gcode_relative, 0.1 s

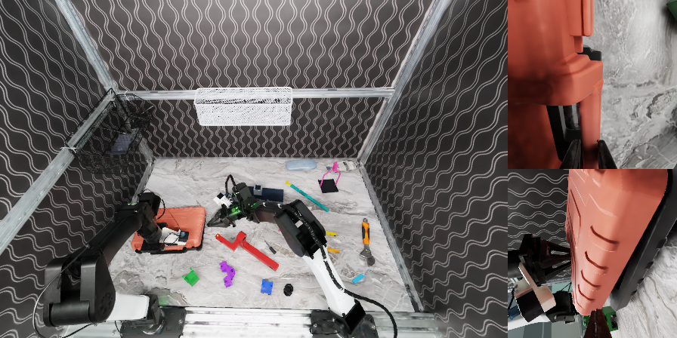R 319 161 73, -34 91 -24, 8 -23 -97, 0. L 225 327 78, -1 1 -100, -100 -6 1, 17. Camera -82 -44 870, 66 4 -75, 3 -100 -3

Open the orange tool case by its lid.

T2 G91 G1 X1.9 Y0.1 Z6.2 A-0.1 B1.9 C-0.2 S12.3
